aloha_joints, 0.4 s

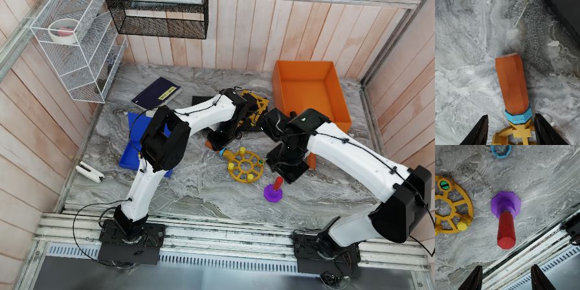R joints 45 83 74 -82 0 89, 169 -141 162, -2 0 -100, -71 -70 2, 48. L joints -41 127 106 -74 -9 -92, 324 53 62, 5 19 -98, 76 -64 -8, 44. Camera -186 33 894, 52 3 -85, 7 -100 1
[-0.722, 2.219, 1.847, -1.290, -0.159, -1.601, 0.48, 0.782, 1.456, 1.293, -1.427, 0.002, 1.556, 0.53]

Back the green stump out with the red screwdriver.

[-0.511, 2.226, 1.878, -1.269, 0.188, -1.343, 0.56, 0.782, 1.456, 1.293, -1.423, 0.002, 1.556, 0.53]
